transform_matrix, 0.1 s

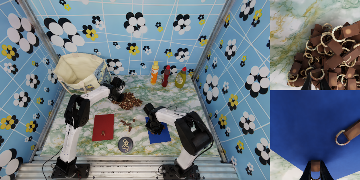R 232 -173 17, -1 0 -100, -52 -86 0, 15. L 482 68 43, 35 -17 -92, -44 -90 0, 14. Camera -120 -60 886, 63 1 -77, 1 -100 -1
right matrix: 0.855 -0.518 -0.007 0.232 -0.518 -0.855 0.003 -0.173 -0.008 0.001 -1.000 0.017; gripper: 0.015
left matrix: 0.826 -0.443 0.348 0.482 -0.407 -0.897 -0.175 0.068 0.390 0.003 -0.921 0.043; gripper: 0.014

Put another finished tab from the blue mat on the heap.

right matrix: 0.855 -0.518 -0.007 0.232 -0.518 -0.855 0.004 -0.173 -0.008 0.001 -1.000 0.023; gripper: 0.010
left matrix: 0.827 -0.443 0.347 0.482 -0.408 -0.897 -0.173 0.068 0.388 0.002 -0.922 0.043; gripper: 0.028
